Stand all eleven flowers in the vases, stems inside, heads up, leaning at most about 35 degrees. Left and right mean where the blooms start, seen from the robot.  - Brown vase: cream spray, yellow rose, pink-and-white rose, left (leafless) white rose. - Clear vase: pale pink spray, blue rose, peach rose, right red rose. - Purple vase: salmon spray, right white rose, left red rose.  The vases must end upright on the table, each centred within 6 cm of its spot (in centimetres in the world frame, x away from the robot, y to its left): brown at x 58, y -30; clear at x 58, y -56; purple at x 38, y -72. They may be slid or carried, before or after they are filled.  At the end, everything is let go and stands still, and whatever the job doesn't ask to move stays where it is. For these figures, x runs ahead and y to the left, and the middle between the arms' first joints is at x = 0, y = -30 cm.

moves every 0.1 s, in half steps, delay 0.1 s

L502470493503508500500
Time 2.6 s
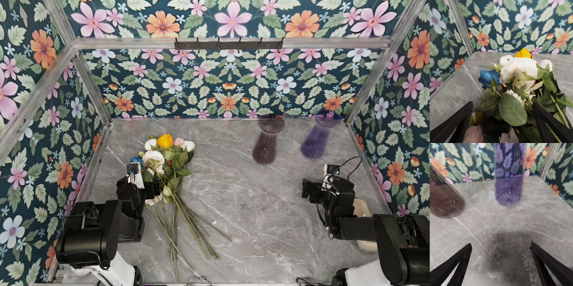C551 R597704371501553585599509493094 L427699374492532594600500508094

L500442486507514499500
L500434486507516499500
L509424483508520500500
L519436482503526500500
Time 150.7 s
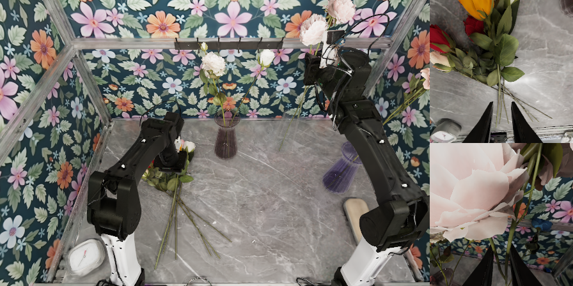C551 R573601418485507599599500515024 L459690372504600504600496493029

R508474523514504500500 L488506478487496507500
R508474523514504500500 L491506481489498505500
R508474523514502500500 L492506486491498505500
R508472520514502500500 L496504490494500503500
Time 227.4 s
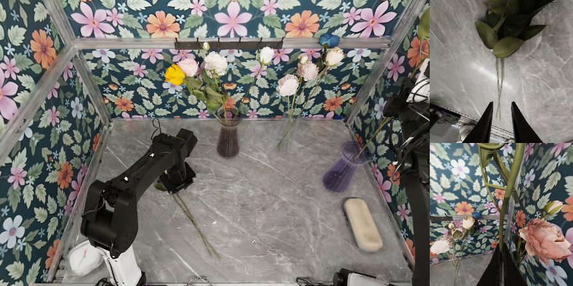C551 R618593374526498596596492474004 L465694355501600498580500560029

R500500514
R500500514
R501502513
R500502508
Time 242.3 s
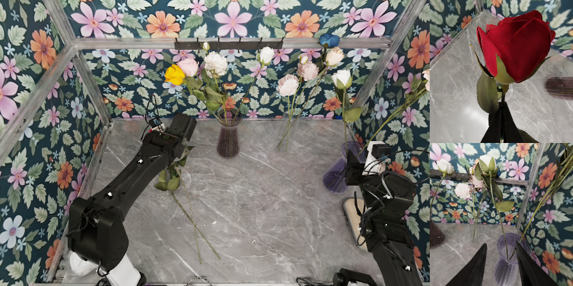C551 R606646361506514599600493495046 L456669377474580554585493552004

R432524487491462511500 L536400483532516522500
R427520487491458511500 L537394484535518522500
R428518488494460511500 L530398488535516519500
R424512487494458511500 L534400490536518518500
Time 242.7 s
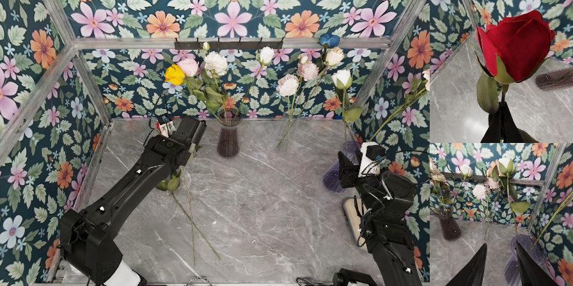C551 R599646361491514599599495510046 L463659374476572565591493542004

R421506487497456511500 L538400491539518515500
R430504487497460511500 L534410492535516514500
R425498488498456510500 L536410491537518509500
R421492487500454511500 L538408491538522508500
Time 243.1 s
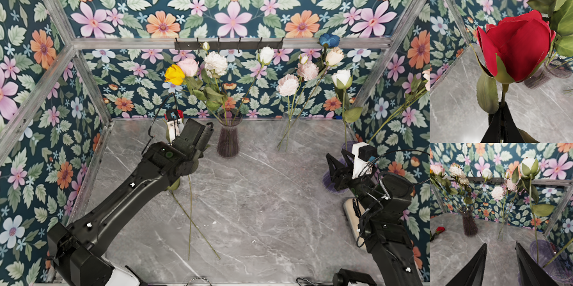C551 R588646361469513594595499531046 L470646371483560578596492527004

R431492488500460508500 L533422494534518507500
R425482485504458510500 L540414493537522504500
R421476484504454510500 L546410490538526502500
R408474482505448511500 L554408484541532500500
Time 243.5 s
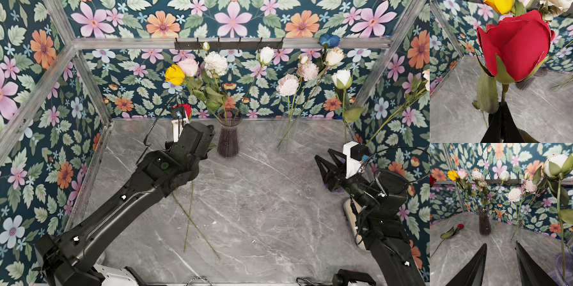C551 R579646361453512587588502548046 L475639368492551586599492514004

R407472481505444511500 L558402483544536497500
R406472479505444511500 L560402485544540491500
R407472478505444511500 L565404485543542490500
R406470476505444511500 L568408485540544487500
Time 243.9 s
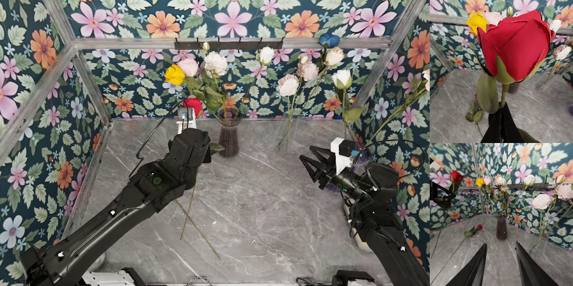C551 R563642362428506569570505572046 L483629365510535593599491492004

R407470475505444511500 L571408482541548485500
R410470475505444511500 L570410478540548484500
R413472475504444510500 L570408475541550483500
R414472474504444510500 L569404473543550481500
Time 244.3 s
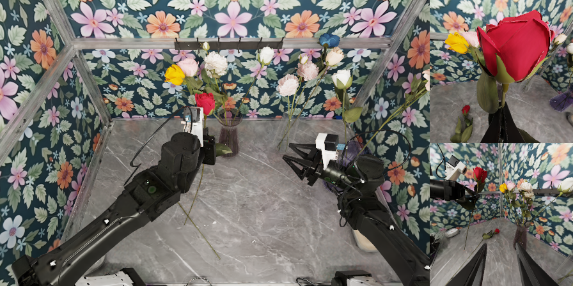C551 R550639362413501549549505587046 L490624363530524592595490472004

R414472474504446510500 L566404473542550480500
R413474475503450509500 L564404469542550480500
R413476475503456509500 L560402468543550478500
R414478482500466506500 L559402466544550480500
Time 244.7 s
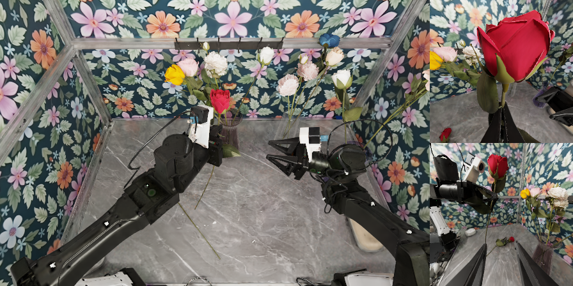C551 R532634360402494520520502598046 L501616359554508583584490446004

R415480487498474504500 L557402465544550480500
R444490493494486503500 L543416473536536483500
R449496502493494501500 L529438481526524487500
R452504510489500500500 L516454490519512491500
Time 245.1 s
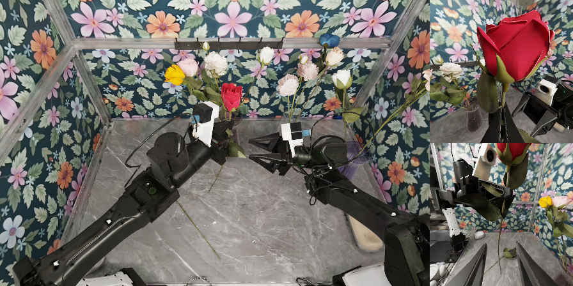C551 R521630358401492507508498600046 L506610356569496573572492431004

R446502516489502500500 L509460495516506490500
R460510519487506498500 L504464499513502490500
R468516522484510498500 L503466500512502492500
R470518523485510495500 L501472501510500493500
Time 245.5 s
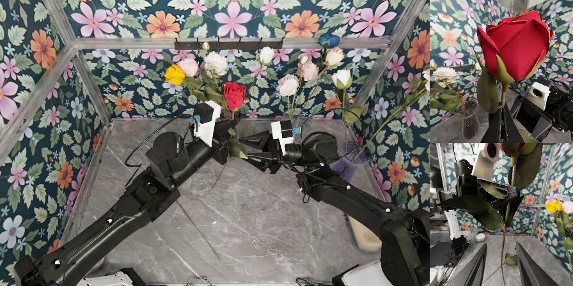C551 R514627357401490504504496600046 L508607355571492570569494428004

R468516522486508497500 L500476500507500496500
R470516520486508497500 L499478499504500496500
R474518522486508497500 L497482497
R474520519485508495500 L497484497
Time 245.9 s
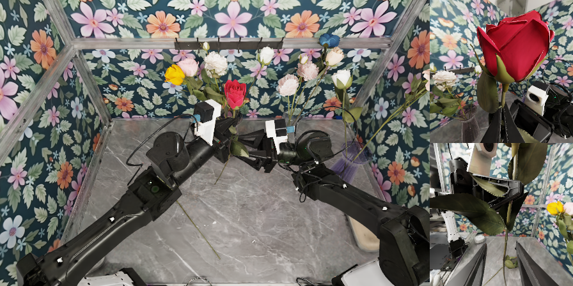C551 R511627358401490504505496600046 L508606355571489569569494428004

R474518519487508495500 L497488500
R476518518487508495500 L499492499
R481520518487508495500
R488520517487508495500
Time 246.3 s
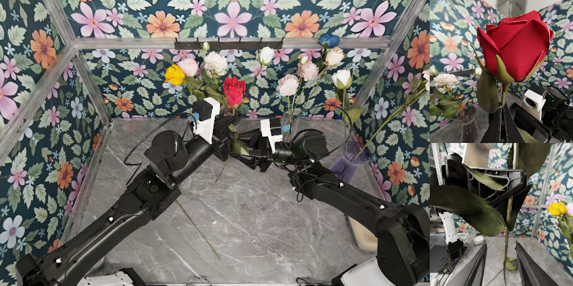C551 R508626358401490505505496600046 L508604355571488569569495428004

R491522517486508494500 L500504500
R493520515487506495500 L500504500
R491520514487506495500 L500504500
R493518513487506495500
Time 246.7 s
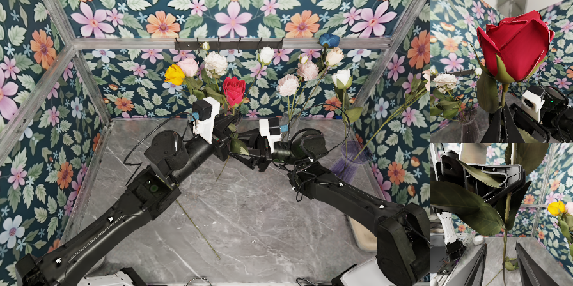C551 R508627359401490506506497600046 L508604355571487569569495428004

R494518511489506497500
R494514508492504497500
R497510506
R499508501 L500504500
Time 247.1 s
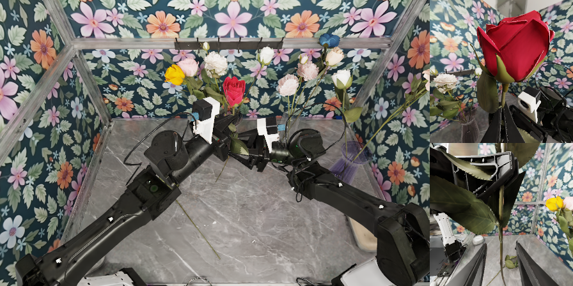C551 R507629360401492508508501600046 L508604355571487569569495428004

hold
hold
hold
hold
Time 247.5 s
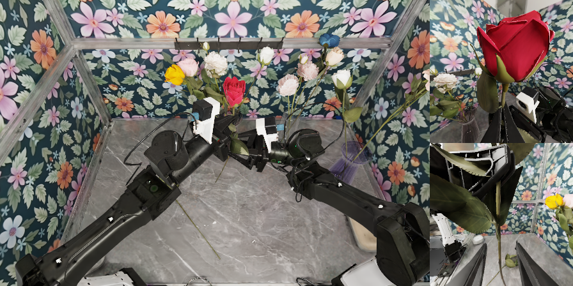C551 R507629360401492509509503600046 L508604355571488569569495428004

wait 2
R500500497500498500494
R500500497500498500494
R500500497500498500489
R500500497500498500489
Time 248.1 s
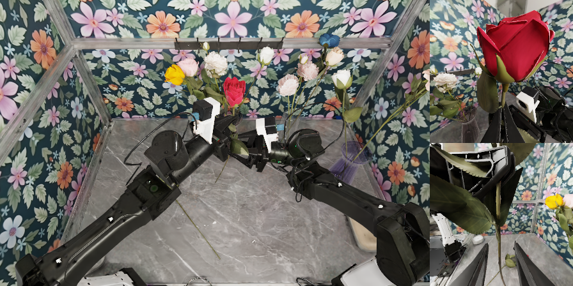C551 R507629360401492509509503600038 L508604355571488569569495428004

R500500497500498500489
R500500497500498500489
R500500497501498501489
R500500497501498501489
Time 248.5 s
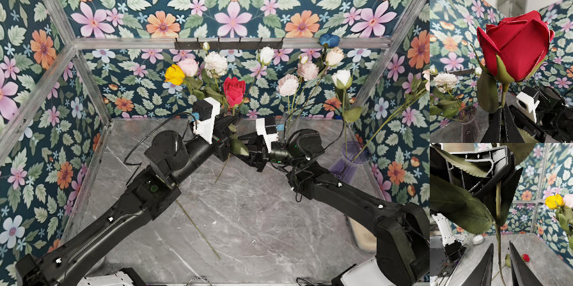C551 R507629360401492509509502600022 L508604355571488569569495428004

R500500497500500500490
R500504500499500499492
R500504500497500500494
R500504500499500499495
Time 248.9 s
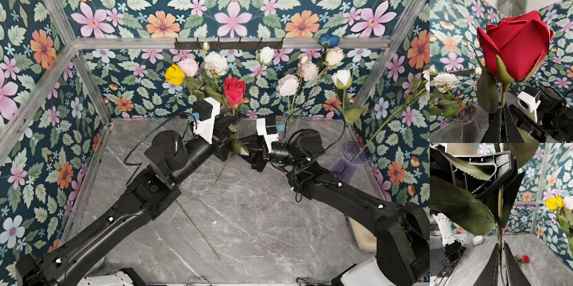C551 R507629360401492508508501600005 L508604355571488569569494428004

R501504501
R500504503
R500504503
R500504503
R500504503497500500504
R501504501
R500504503
R500504503
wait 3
L500498500501500499527
L500498500503500500527
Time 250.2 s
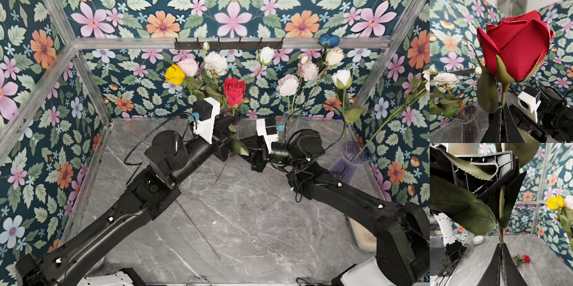C551 R507629360401492508508502600003 L508605355571488569569494428008

L500498500503500500517
R501492499
R503488497
R503488497
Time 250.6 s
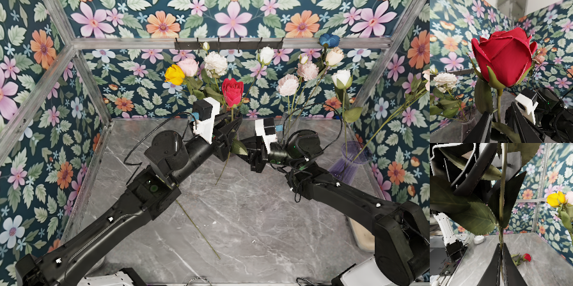C551 R507631360401493508508504600003 L508604355571488569569494428029

R503490497
R502490496
R517468512 L485504484
R533446526 L467506468
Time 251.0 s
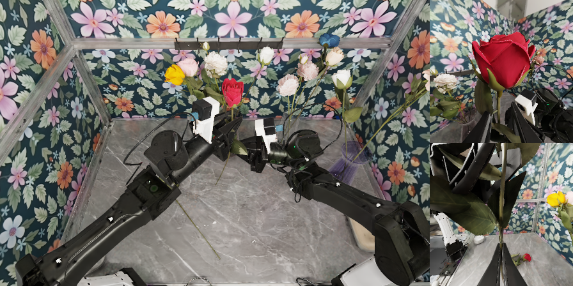C551 R507631360401493508508504600003 L508604355571487569569494428029

R535442528 L464504465
R543436525503506500500 L459506462496498501500
R545446518496510498500 L457520466490496504500
R541454511494508497500 L467536477484494507500
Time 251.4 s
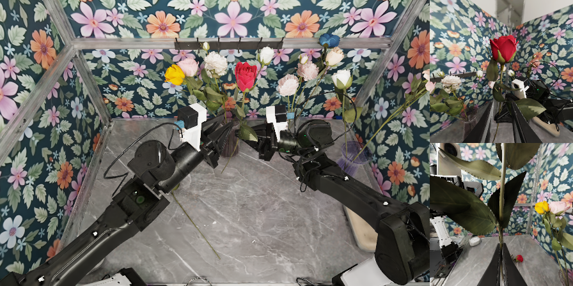C551 R514623367401492513513503599003 L500601347571483568569495427029

R552444503497518500500 L469560488472488508500
R564440497497526500500 L472578496460482510500
R574440496494536500500 L473602506449476510500
R579442502494544500500 L477612511443472510500
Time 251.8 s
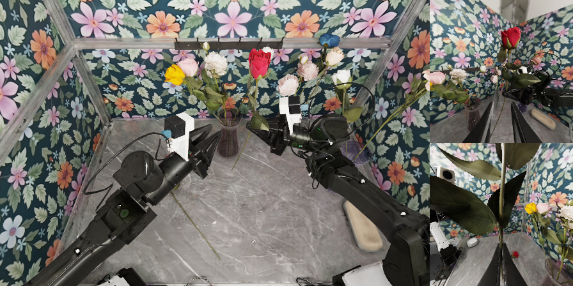C551 R524615367403493523523505597003 L495606343568491573572489432029

R578452509492548500500 L476616515440468510500
R577462518489550500500 L474618516439466511500
R580466520487552498500 L470614515440466510500
R583460520490552498500 L467608512443466510500
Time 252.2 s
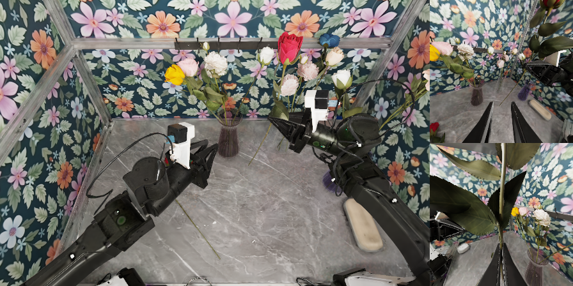C551 R536609366410493542541508591003 L493618344560510580579477444029

R586452515493552498500 L467602509445466509500
R586450512493552498500 L467596506445466509500
R586452509493552498500 L466590502446466507500
R586454509492552497500 L465586501446466507500
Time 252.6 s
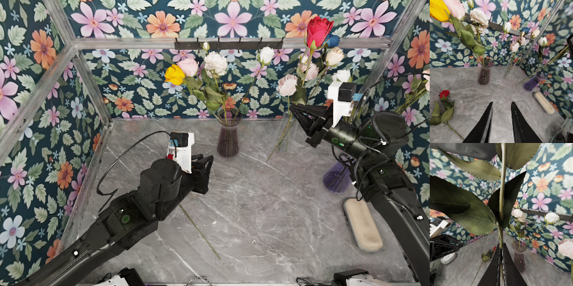C551 R551601366425496566565513575003 L489634345546535581587466465029

R588456508492552497500 L465586498447466509500
R589456506492550497500 L465588498447466509500
R590456505493550496500 L460588496447466509500
R589456504493550496500 L459588495447464509500
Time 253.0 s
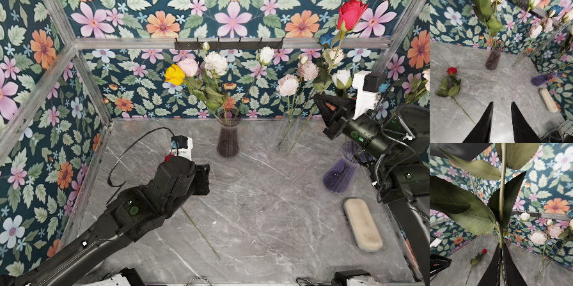C551 R563595367440499580579515559003 L487644345537553576591462482029

R588456502493550496500 L458586493449464510500
R588458502492550497500 L459584492447466509500
R589462506492550497500 L461586491447468509500
R590466511489550497500 L461584488447468509500
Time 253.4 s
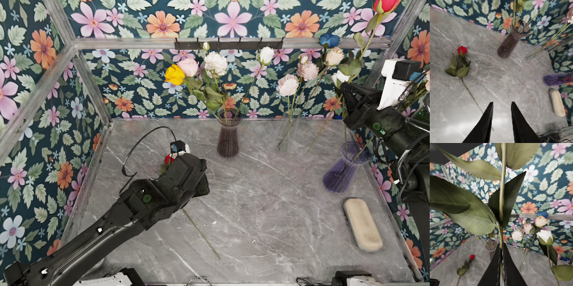C551 R576587365461502592591516538003 L483656345525571566593463505029

R592468512489550497500 L464584485447470509500
R592468509489550497500 L464582482445470509500
R593472511490550496500 L464582482445470509500
R594478512490548496500 L464580479445470509500
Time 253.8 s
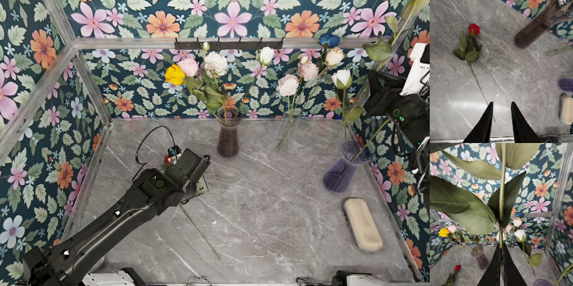C551 R589580365484506599597518514003 L479668346515585550591468526029

R597490521490544496500 L464580476445470509500
R595500528492540497500 L465580475445470509500
R588512535493534496500 L465578475443470510500
R580516540496526496500 L465576472443472510500
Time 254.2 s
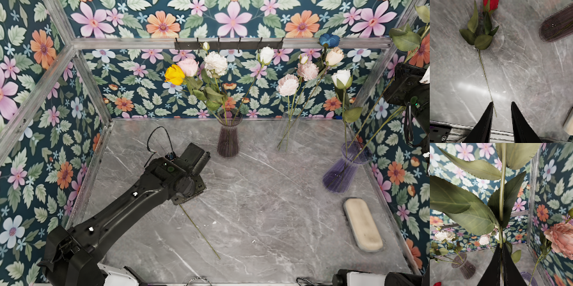C551 R603579367507512599598518491003 L476680346508595531587478545029

R550504527500516494500 L472552471456480509500
R542502527503512494500 L474546470459480509500
R535500528506508494500 L474540470462482509500
R539500532507508493500 L471544472460482510500
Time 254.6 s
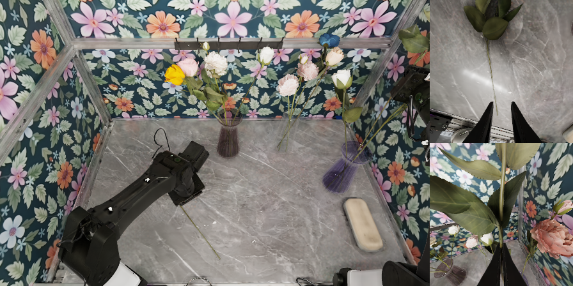C551 R612583370517517597597517481003 L474689346506599515582487556029

R532498531507506493500 L472536471466486510500
R525496529507504493500 L480520470474490511500
R519490523510502493500 L482506470480494511500
R519486520510502493500 L482502470483494511500
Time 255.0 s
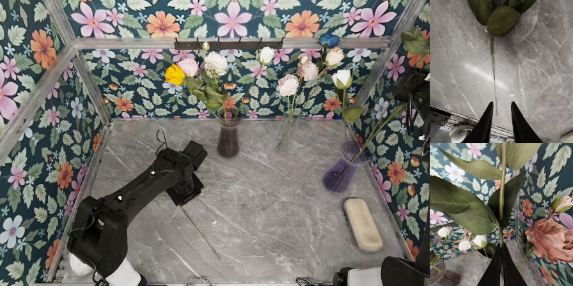C551 R617587374521518596596517476003 L473693347506600506579492561029

R518488522510502493500 L481504471483494511500
R515486522509500495500 L481504471483496511500
R514488520507500493500 L482506473483496511500
R514488520507500493500 L485504476486498508500
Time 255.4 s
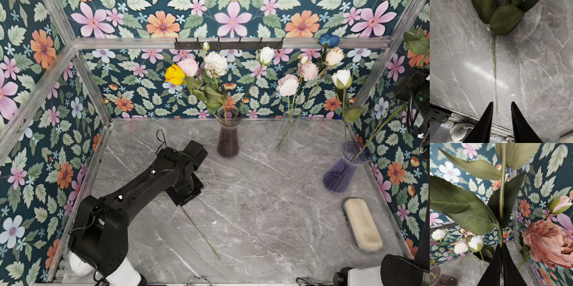C551 R620588376523518596595517474003 L472693346504600504578495562029

R511486520509500495500 L486504480490498507500
R508482514510500493500 L489500486494500506500
R504482513510500493500 L493500493
R501482510509498495500 L496500496
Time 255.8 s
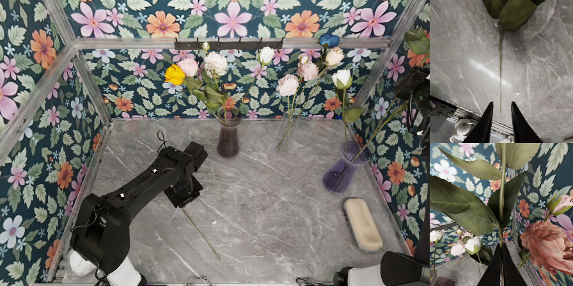C551 R621588377524518596595517473003 L471694343501600499578500563029

R501482510507498493500
R501482507507498493500
R501482507507498493500
R500482506509498495500
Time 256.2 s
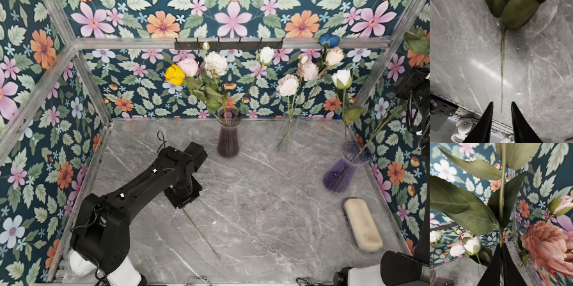C551 R621588377524517596595516474003 L470694343501600498578500563029

R500486503507498496500
R500492503
hold
R499504501
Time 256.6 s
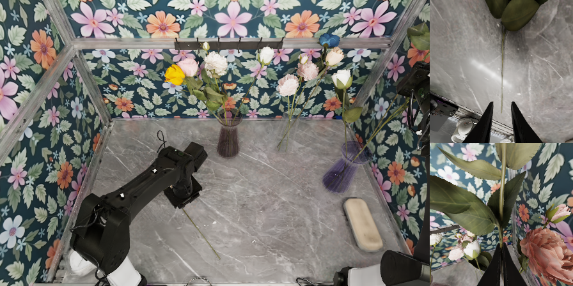C551 R622586378524513596595515474003 L470694343501600499578500563029

R499506501
R499506501
hold
hold
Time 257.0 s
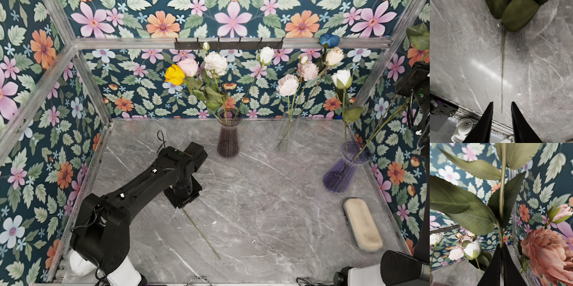C551 R622586378523513596596515475003 L470694343501600499578500563029

hold
R496524504 L500526503500500500494
R491546511 L498550504500500500494
R490566515497502500500 L497572506500502500491
R486554514501502499500 L498582510501502499494
R488538508506504497500 L501580516
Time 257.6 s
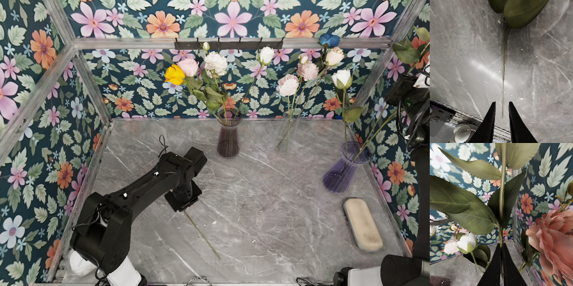C551 R621599382522520595596515475003 L470700342500600499578500563020

R496530507507506496500 L502578517
R498532507507506496500 L502564517
R500536511504506496500 L502556514
R500542511503506494500 L501552513
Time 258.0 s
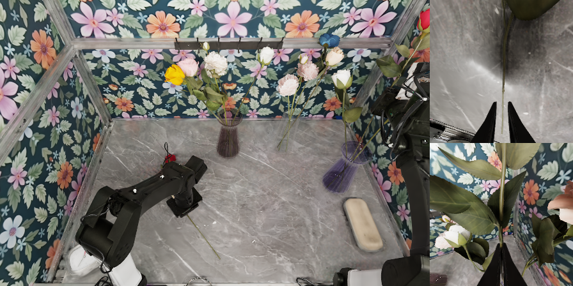C551 R620614386522525594595514474003 L470712343501600500577500563019

R500542511502506496500 L498552510
R503546509502506496500 L498540507
R504548507501506499500 L497526506
R506548503500504500500 L498514504
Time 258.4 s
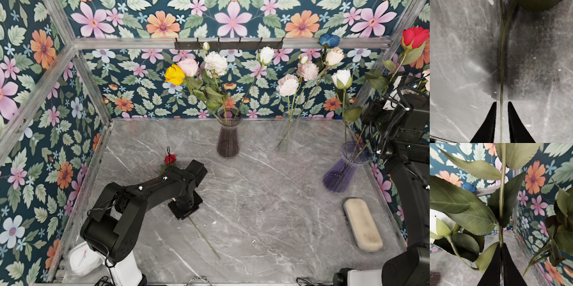C551 R621624388523529593595513472003 L470716344501600500577499563019

R506546503501504501500 L496512501
R506544503501504501500 L494512500
R507546502500504503500 L494512497
R507524502 L494512497
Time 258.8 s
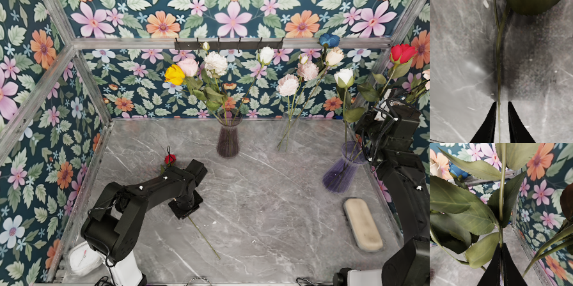C551 R621637389523534591595512471003 L470717345502600501578498563019

R507522502501504501500 L496508496
R508524503501504501500 L497504497
R508534503500504503500
R508526503
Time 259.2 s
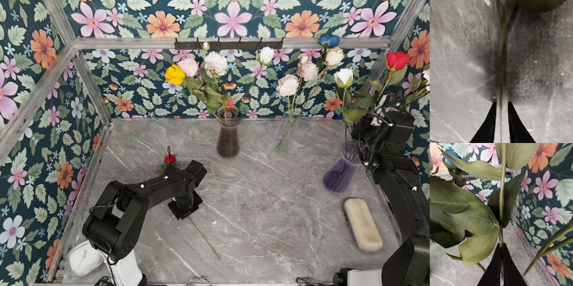C551 R621643389523535591595512471003 L470718344501600500578499563019

R507520504500504503500
R507514504
R506516503500504503500
R506518503
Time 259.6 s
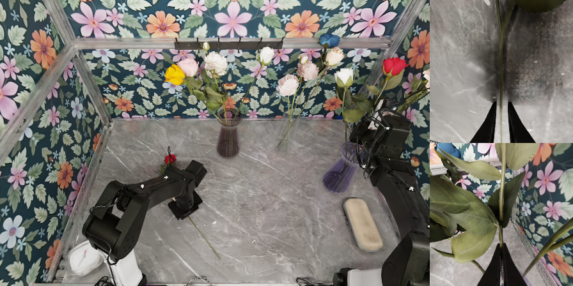C551 R622646389524536590595511471003 L470718344501600500578499562019

R508518503
R508516503500504503500
R508516503
R506510503
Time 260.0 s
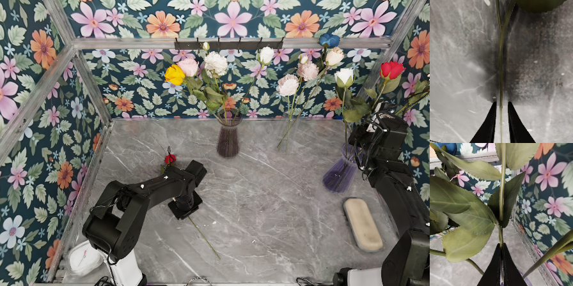C551 R622649389524538590595511470003 L469718344501600500578499562019

R504506502
R504500502
R504498502
R504500502
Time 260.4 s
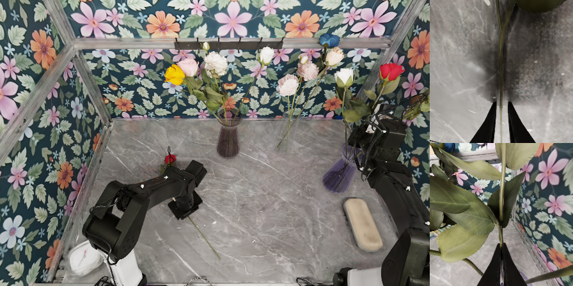C551 R622650389524538589595511470003 L469718344501600500578499562019

R504500502
R504500502
hold
hold
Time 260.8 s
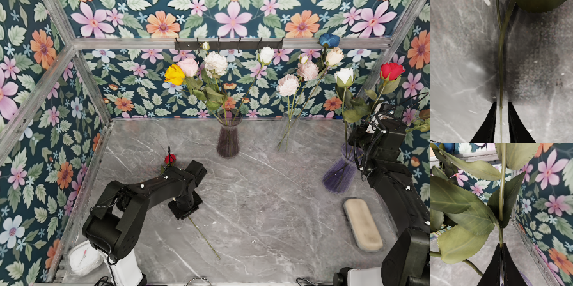C551 R622650390524537590595512470003 L469718344501600500578499562019

hold
hold
hold
hold
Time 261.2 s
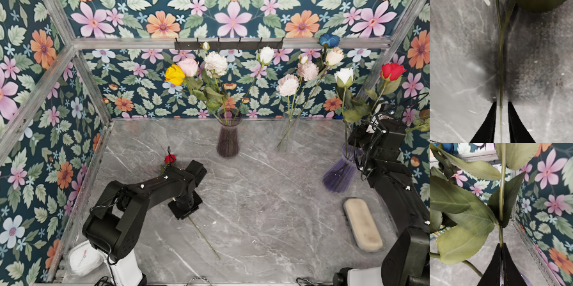C551 R623650390524537590594513469003 L469718344501600500578499562019

hold
hold
hold
R500500500499500501528 L501502499500500500494
R500500500499500501528 L501502499500500500494
